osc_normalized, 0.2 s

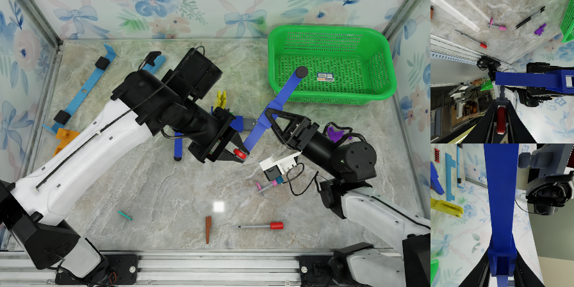R 304 -111 282, 54 81 21, -41 4 91, 30. L 213 -44 286, -24 -71 -66, 73 -58 36, 18. Camera -2 0 844, 39 1 -92, 0 -100 -1

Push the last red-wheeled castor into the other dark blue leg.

[0.004, -0.006, -0.002, 0.002, 0.005, -0.005, 1.00, 0.007, 0.000, -0.017, 0.000, 0.000, 0.000, 1.00]
